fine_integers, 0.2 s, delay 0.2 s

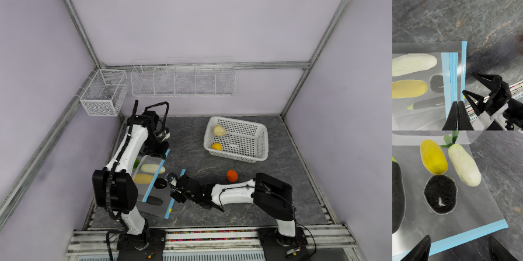R 219 167 68, 52 59 -62, 82 -55 16, 72. L 305 220 195, -1 -25 -97, -29 -92 25, 3. Camera -116 78 886, 64 -2 -77, -2 -100 0
21930,16720,6754,-22494,-13039,-11949,7187,30460,21982,19539,28540,-4250,431,305

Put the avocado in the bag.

18633,13372,7712,-21749,-13723,-11034,6338,30172,19405,15514,29850,-3870,1189,0
